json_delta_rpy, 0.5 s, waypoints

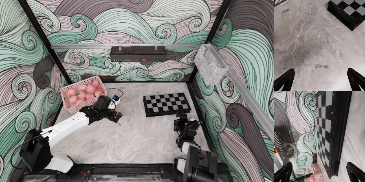R 317 -343 108, 95 8 -30, -30 -1 -95, 94. L 325 77 153, 51 -36 -78, -57 -82 0, 94. Camera -124 -68 902, 65 0 -76, 0 -100 0

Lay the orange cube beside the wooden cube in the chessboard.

{"right": {"position": {"x": -3.4, "y": 2.7, "z": -4.0}, "rotation": {"roll": -0.5, "pitch": 1.0, "yaw": 1.0}, "grip": 1.00}, "left": {"grip": 1.00}}
